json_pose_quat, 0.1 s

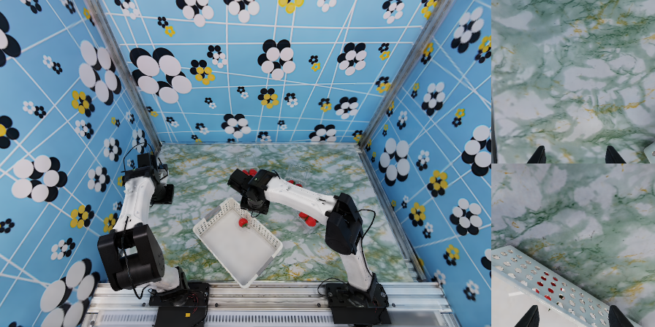R 285 41 120, 24 0 -97, -21 -98 -5, 52. L 300 393 153, 25 8 -96, 4 -100 -7, 46. Camera -117 71 885, 63 1 -77, 0 -100 -1
{"right": {"position": [0.285, 0.041, 0.120], "rotation": [0.012, -0.986, 0.110, -0.121], "gripper": 0.052}, "left": {"position": [0.300, 0.393, 0.153], "rotation": [0.038, -0.991, -0.017, -0.127], "gripper": 0.046}}

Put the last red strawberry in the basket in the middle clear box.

{"right": {"position": [0.267, 0.066, 0.132], "rotation": [0.019, -0.966, 0.200, -0.162], "gripper": 0.057}}
